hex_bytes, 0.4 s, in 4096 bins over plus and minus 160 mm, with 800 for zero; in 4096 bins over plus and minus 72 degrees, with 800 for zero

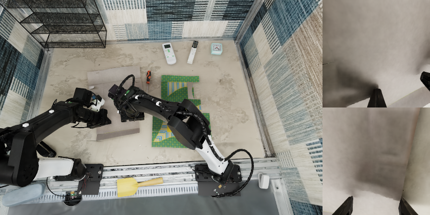R -136 790 259, -13 99 -1, 98 13 16, 58. L -251 791 240, 44 90 7, 88 -45 14, 0. Camera 807, 1 93 37, 100 -1 0

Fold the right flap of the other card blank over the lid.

7F382A7417CF7E58165E78157F880D8097FE7FDFFF
